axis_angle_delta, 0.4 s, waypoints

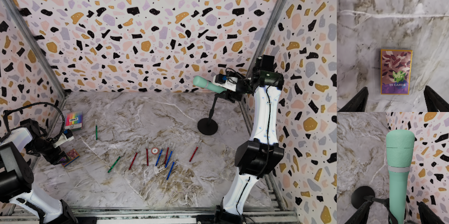R 449 -314 341, 58 58 -58, 79 -23 56, 68. L 288 415 58, 18 -21 -96, -68 -74 3, 79. Camera -136 -75 877, 64 -2 -76, -2 -100 1

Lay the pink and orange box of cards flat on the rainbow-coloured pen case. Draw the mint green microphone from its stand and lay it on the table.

right position: 2.8 1.8 -1.8; rotation: -0.40 -0.13 -0.91 2.6; gripper: 5.4
left position: 0.5 -0.8 -3.3; rotation: 0.68 0.24 -0.69 2.2; gripper: 7.8
